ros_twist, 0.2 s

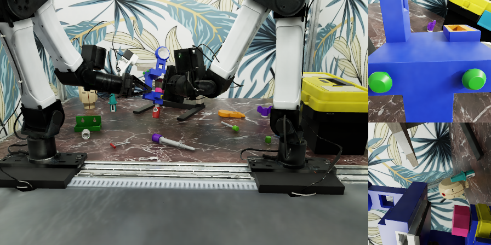R 262 22 169, 88 46 -13, -24 20 -95, 0. L 273 86 143, 40 -88 -26, -82 -47 32, 26. Camera -658 -73 354, 95 4 -32, 4 -100 0

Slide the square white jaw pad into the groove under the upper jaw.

right_twist: {linear: {x: -0.026, y: -0.014, z: 0.012}, angular: {x: -0.01, y: 0.01, z: 0.04}}
right_gripper: {position: 0.000}
left_twist: {linear: {x: 0.000, y: -0.002, z: 0.002}, angular: {x: -0.01, y: 0.00, z: 0.01}}
left_gripper: {position: 0.000}
